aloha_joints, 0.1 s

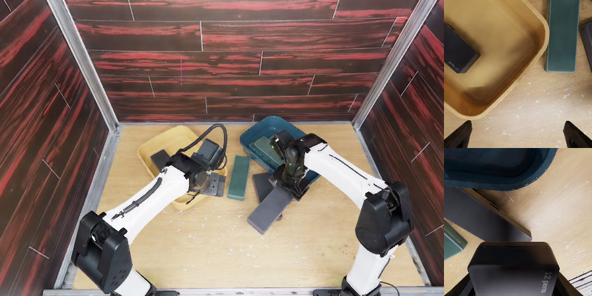R joints 27 105 90 -73 0 71, 307 -144 128, 2 2 -100, -69 -72 -2, 68. L joints -35 89 76 -55 -10 -22, 312 125 166, 40 -6 -92, -18 -98 -1, 94. Camera -123 70 896, 63 0 -78, -1 -100 0
[-0.611, 1.557, 1.330, -0.962, -0.173, -0.386, 0.99, 0.477, 1.831, 1.571, -1.282, -0.001, 1.237, 0.72]

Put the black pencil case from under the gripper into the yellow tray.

[-0.731, 1.482, 1.286, -0.919, -0.166, -0.328, 1.00, 0.536, 1.919, 1.651, -1.292, 0.000, 1.365, 0.59]
